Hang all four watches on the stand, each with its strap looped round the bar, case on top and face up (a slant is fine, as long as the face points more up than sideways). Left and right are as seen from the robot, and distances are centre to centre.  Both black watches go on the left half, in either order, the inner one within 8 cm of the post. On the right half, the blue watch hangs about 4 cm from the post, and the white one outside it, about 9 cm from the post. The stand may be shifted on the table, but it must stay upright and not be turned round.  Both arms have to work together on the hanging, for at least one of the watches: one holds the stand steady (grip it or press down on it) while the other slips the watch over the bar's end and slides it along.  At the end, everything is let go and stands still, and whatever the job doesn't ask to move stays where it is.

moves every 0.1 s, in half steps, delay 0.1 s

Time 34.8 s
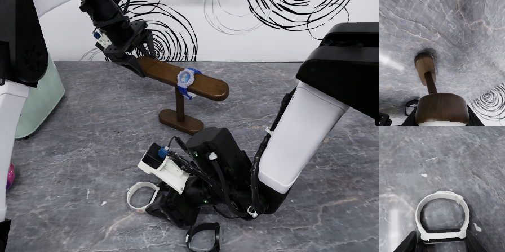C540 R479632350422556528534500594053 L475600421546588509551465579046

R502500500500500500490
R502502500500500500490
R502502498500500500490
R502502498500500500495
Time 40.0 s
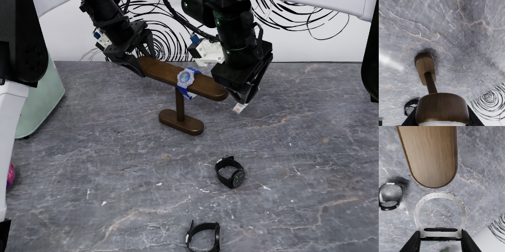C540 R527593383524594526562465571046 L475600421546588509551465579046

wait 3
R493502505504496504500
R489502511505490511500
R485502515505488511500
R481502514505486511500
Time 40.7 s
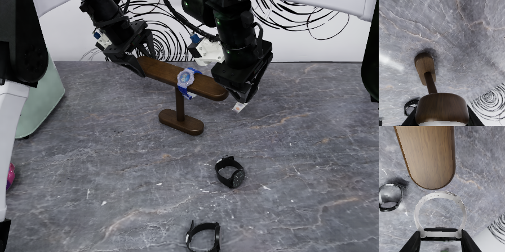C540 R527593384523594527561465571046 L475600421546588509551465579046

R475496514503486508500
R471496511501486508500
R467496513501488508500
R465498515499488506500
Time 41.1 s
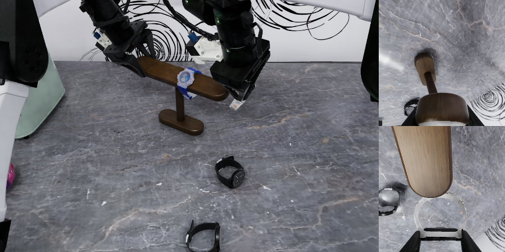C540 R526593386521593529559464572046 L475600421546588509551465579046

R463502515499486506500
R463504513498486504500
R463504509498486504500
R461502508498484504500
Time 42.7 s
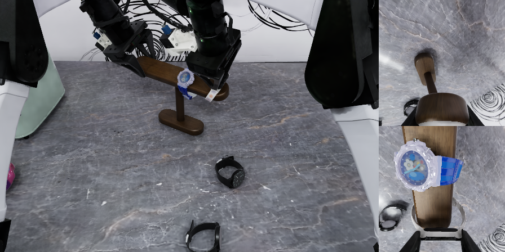C540 R513592395517593531552465578046 L474600421546588509551465579046

R487506493
R489504493
R489504493
R489504493
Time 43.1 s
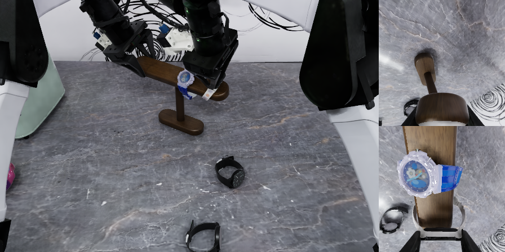C540 R512592395517593531553465577046 L474600421546588509551465579046

R489504493
R490504495
R494504497
R496504500
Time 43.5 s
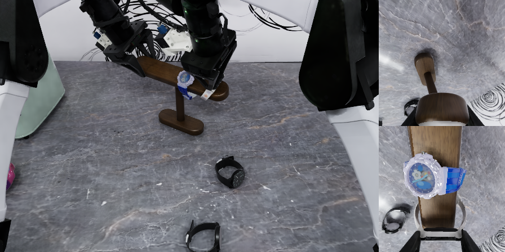C540 R511592395516594531553466578046 L475600422546588510551465578046

hold
hold
hold
R500502500500500500518
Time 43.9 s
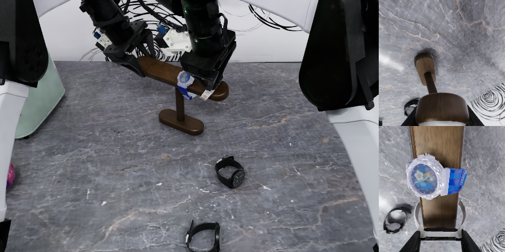C540 R511592395515594531553466578046 L475600422546588510551465578046

R500502500500500500518
R500502500500500500512
hold
hold
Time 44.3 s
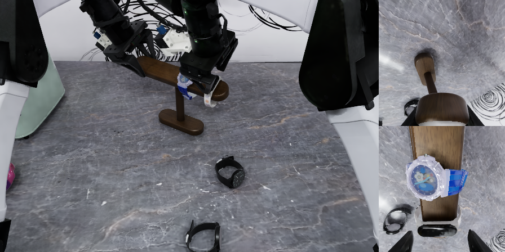C540 R511592395515594531553466578063 L475600422546588510551465578046

hold
R505486490504498502500
R508472483508496505500
R491462485522492506500
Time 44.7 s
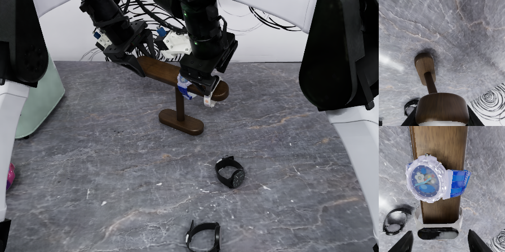C540 R511595394516594529553467578063 L475600422546588510551465578046

R470440497537488509500
R449438511549486509500
R444448521554486507500
R461460527546492504500
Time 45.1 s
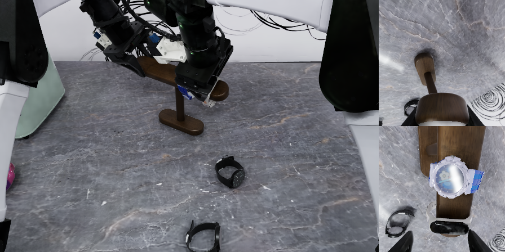C540 R507593391513591540548459578063 L475600422546588510551465578046

R471462531542494504500
R477452534540496506500
R479448530537496507500
R478446524535496507500
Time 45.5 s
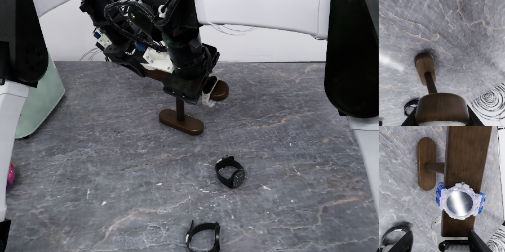C540 R501596392511585552544449574063 L475600422546588510551465578046

R480446520532496507500
R482448520532496505500
R484448519530498505500
R485448515530498505500
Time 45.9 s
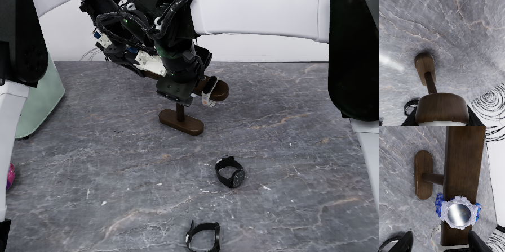C540 R498595394509580560543442570063 L475600422546588510551465578046

R489448515526498506500
R497448514522500506500
R503446514518500506500
R505446512516502505500
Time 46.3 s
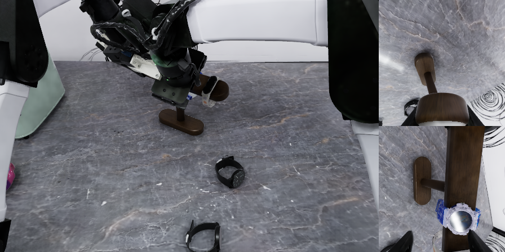C540 R495596394508576564542439567063 L475600422546588510551465578046

R505448511516502503500
R507450509514502503500
R505456509512500505500
R501470506508500503500
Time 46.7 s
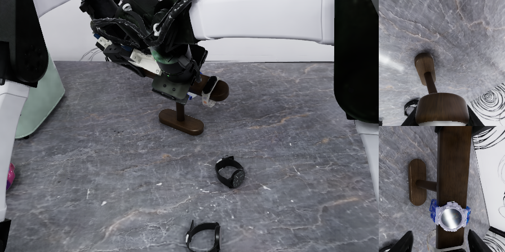C540 R496592395508574567542437565063 L475600422546588510551465578046

R500488504
R500504502
R500508502
R498508502
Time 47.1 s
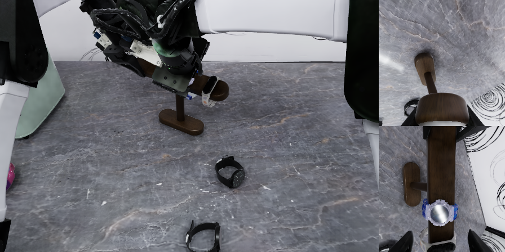C540 R496588395507571570543435562063 L475600422546588510551465578046

R498508500
R498508500
R498508500
R498508500
R500508500
R500506500
R498506500
R497516510
R499524516500500498500
R498528520
R496522518
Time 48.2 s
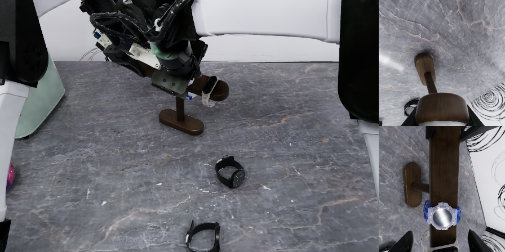C540 R495590396507572569542435563063 L475600422546588510551465578046

R500518518
R502518518
R502520518
R503522516
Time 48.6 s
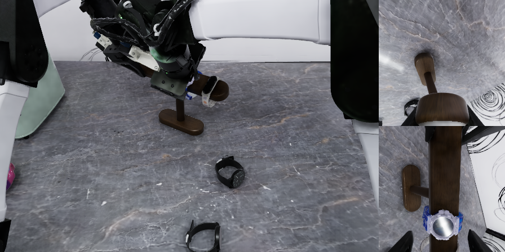C540 R495592398507571570542434562063 L475600422546588510551465578046

R503524516
R503520510
R503516506
R502514502
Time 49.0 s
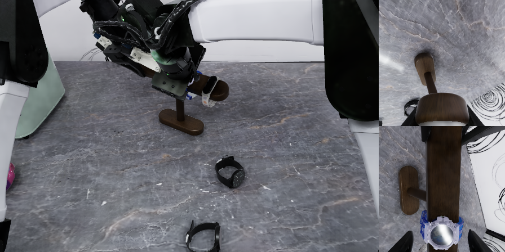C540 R495593400507571570542434562063 L475600422546588510551465578046

R502514500498498500495
R502514500498498500495
R504512500498500500494
R502508500500500502494
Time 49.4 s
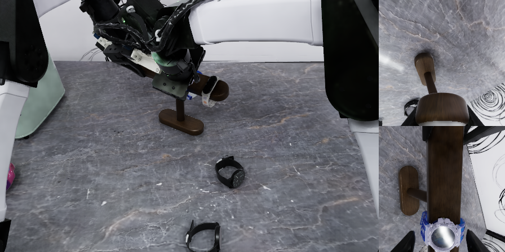C540 R495594401507571570542434562059 L475600422546588510551465578046

R500502500500500502494
R498500500500500502494
R498496500500500502494
R498496500500500502494
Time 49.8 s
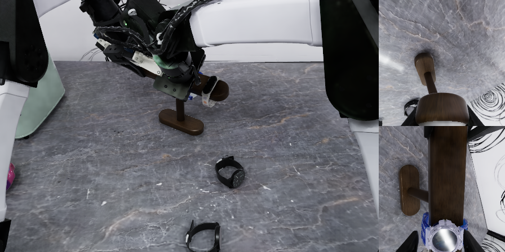C540 R495596401507571570542434562050 L475600422546588510551465578046

R498496498500500500494
R498496498500500500494
R498496498500500500494
R500496498500500500494
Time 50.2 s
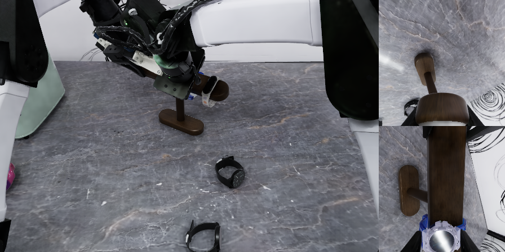C540 R495596401507571570542434562043 L475600422546588509551465578046

R500496498500500500494
R500496498500500500495
R500496500500500500495
R500496500500500500507
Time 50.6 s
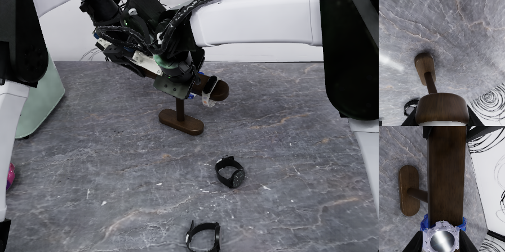C540 R495596401507571570542434562042 L475600422546588509551465579046

hold
hold
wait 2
R504496500496500504500
R506494501489500507500
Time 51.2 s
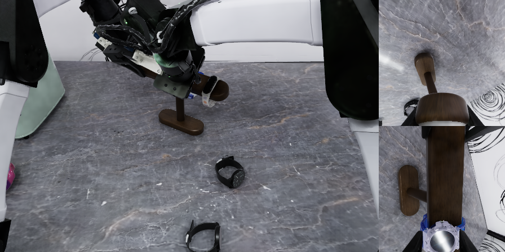C540 R496595401507571570542434562042 L475600422546588509551465579046

R508494501476498516500
R512494503468498523500
R510502501472500518500
R510508499468500517500
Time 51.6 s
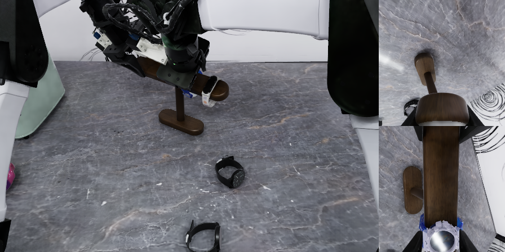C540 R497593402501578563547444569042 L475600422546588510551465579046

R510512499466500519500
R508514499470500515500
R510518497473500514500
R509520495475498510500
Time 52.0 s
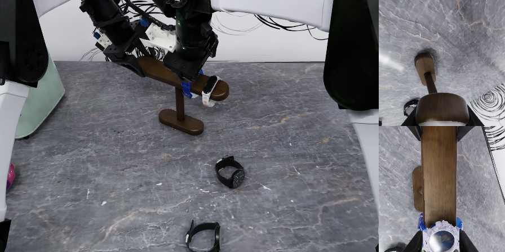C540 R498592402493586551551459576042 L475600422546588510551465579046

R504518496481500508500
R502518496488500505500
R500518496492500501525
R498516500496500500525
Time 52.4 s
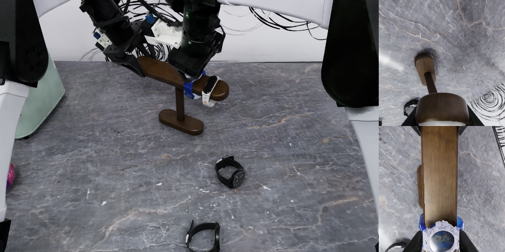C540 R499592402489589545553467578046 L475600422546588510551465579046

R500514502496500500515
R500514502
R500512502
R500508502
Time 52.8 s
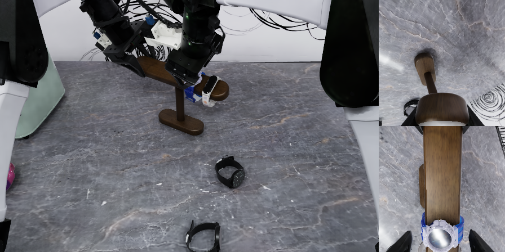C540 R499594402489589543552468579065 L475600422546588510551465579046

hold
hold
hold
hold
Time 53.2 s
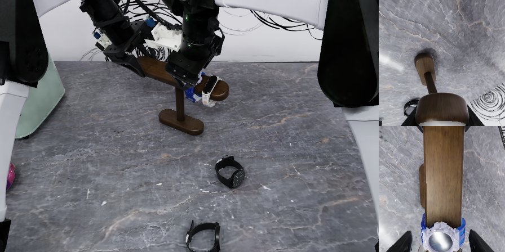C540 R499594402489590543553468579065 L475600422546588510551465579046

hold
R503480490 L500500500500500500524
R506460480 L500500500500500500524
R523454466 L488478497500500500515
R540454453504500500500 L476456494
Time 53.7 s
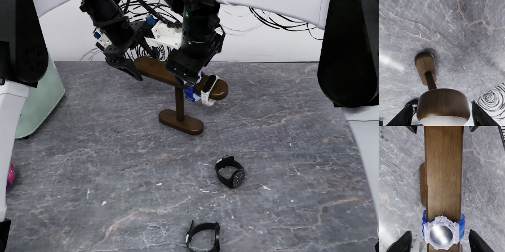C540 R499593401490590542553469579065 L474600421546588509552465578069

R565468446508498501505 L473448491506504503500
R575474447512498503505 L469454491511508507500
R567478466516498505500 L467468489511510509500
R554482483517496508500 L455466470519516514495
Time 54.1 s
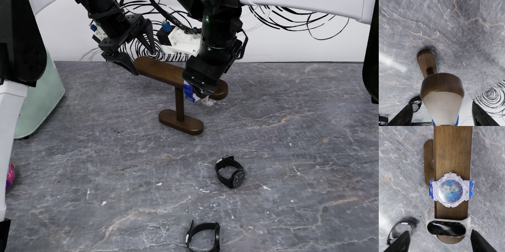C540 R510593392493591540553469579070 L473596420545589509555464575069

R541490492517494508500 L440464450524522518495
R527490494516494505500 L444466457524518518500
R510482499514494505500 L449464461531522517494
R498476504514494505500 L457476460533524517495
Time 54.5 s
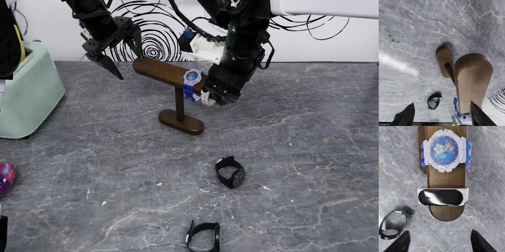C540 R518594389492590543553468578070 L466593410539591509565465567064

R496476504512494505500 L462492456526522518500
R498478500510496505500 L472494453528526519495
R500480498510496505500 L484496452534530521495
R500480496508496503500 L491498463529524517500
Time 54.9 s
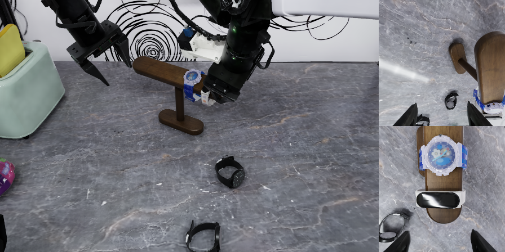C540 R518594390491589545553466578070 L460593400534593513576465555057

R500480498508496503500 L505502462531528517500
R498486502506498503500 L515506463535530517500
L511512469529522517500
R500504498 L521510470529522517495
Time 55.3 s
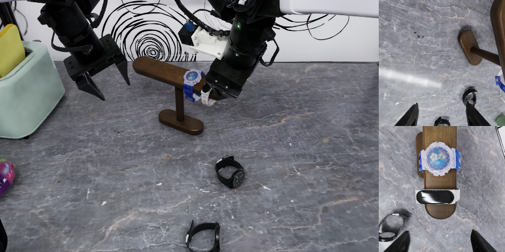C540 R518591390489587548553464577070 L461596389528594517587467538056

R500506498 L526512476533522517495
L522516478529518515495
L529520472529520515493
L536520477531520513494
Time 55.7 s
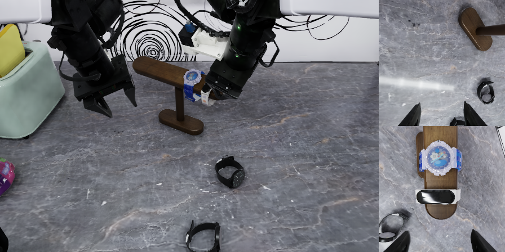C540 R518591389489587548553464577070 L466600380523595521593472522049

L536524475531518515500
L543526474531518513500
L544528478531518513500
L546530476529516511500
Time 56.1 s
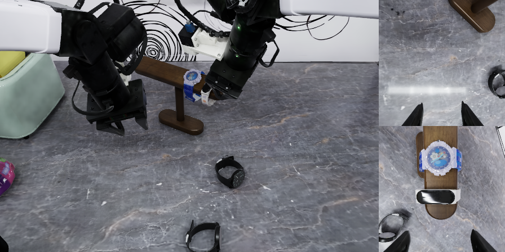C540 R518591389489587548553464577070 L472607371519594527598479505045

L533516493526508506500
L535516495524508506495
L541520492524508506495
L548534478523512510493
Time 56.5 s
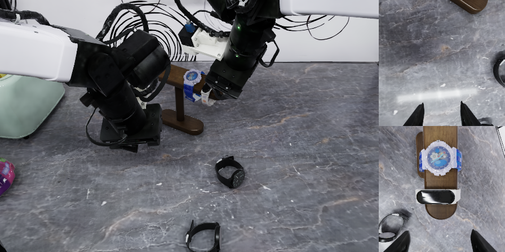C540 R518591389489587548553464577070 L478612364517593532598485491042

L540532482517508508500
L541534488515510509492
L549532488513512509495
L556536485513516511500
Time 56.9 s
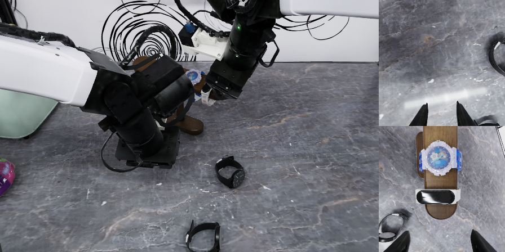C540 R518591389489587548553464577070 L485617358516592535597492479033

L572524486511526515500
L580506499513530515500
L591478520513536513500
L560478520511526511500
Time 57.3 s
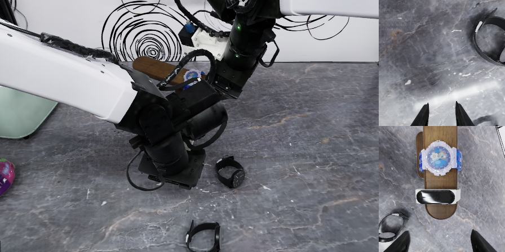C540 R518591389489587548553464577070 L496623353513593534593500464032

L524486518509514509500
L499498510505506509500
L493504509505500507500
L497502510506498505500
